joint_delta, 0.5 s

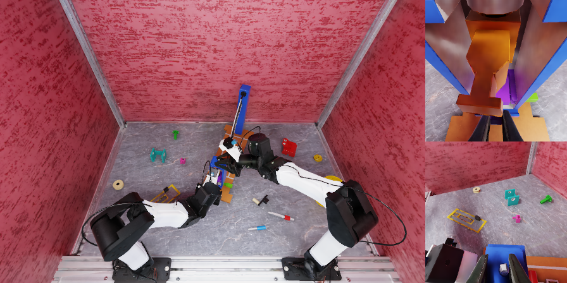R joints 32 95 64 3 -38 -15, 341 28 204, 26 88 -40, 95 -30 -6, 21. L joints -51 90 33 24 -26 -16, 303 46 89, 82 -31 -49, -36 -93 -1, 12. Camera -127 61 893, 64 -1 -77, 0 -100 1

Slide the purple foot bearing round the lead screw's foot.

R462430482439487471501 L501512491541500512488
